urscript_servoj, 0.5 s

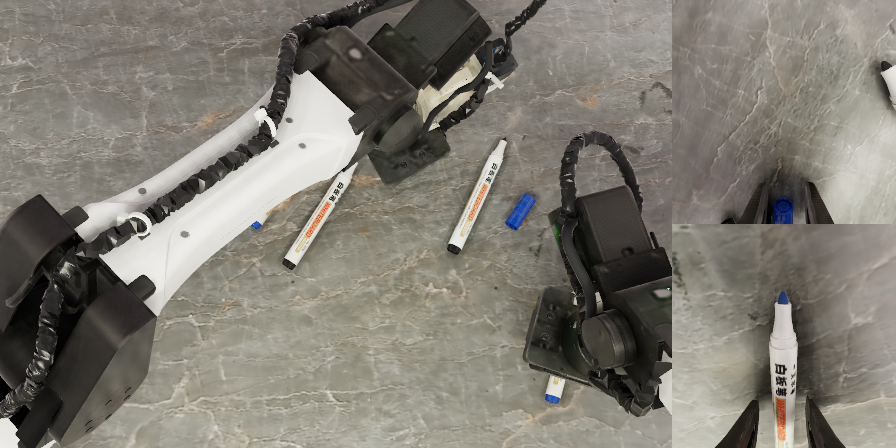R joints 22 92 50 -48 1 33, 235 -208 14, 0 0 -100, -20 -98 0, 33. L joints -40 140 119 -50 0 17, 428 -43 15, 24 -20 -95, -82 -56 -9, 25. Camera 163 -5 751, 22 2 -98, 11 -99 0
servoj([0.3813, 1.6103, 0.8744, -0.8345, 0.0093, 0.5792]) # right
rq_move(163) # right
servoj([-0.6911, 2.4486, 2.0836, -0.8748, -0.0069, 0.2953]) # left
rq_move(186) # left

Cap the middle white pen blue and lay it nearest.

rq_move(165) # right
servoj([-0.6851, 2.4240, 2.0476, -0.8950, -0.0052, 0.2948]) # left
rq_move(188) # left
